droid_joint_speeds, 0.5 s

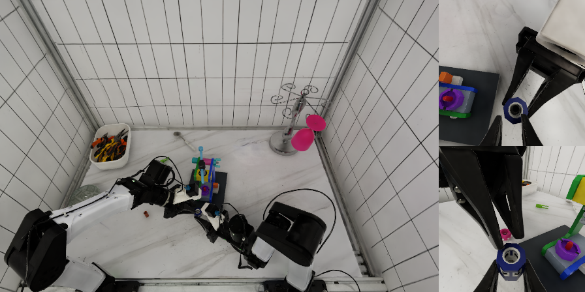R joints 53 103 15 79 -2 0, 225 8 101, 56 81 -16, 82 -57 0, 28. L joints -32 86 54 -29 37 46, 236 35 135, 0 -72 -69, -100 -1 2, 19. Camera -126 -65 893, 65 0 -76, 0 -100 -1

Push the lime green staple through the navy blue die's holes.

[0.00, 0.00, 0.00, 0.00, 0.00, 0.00, 1.00, 0.36, 0.13, 0.00, 0.08, 0.13, 0.14, 0.60]
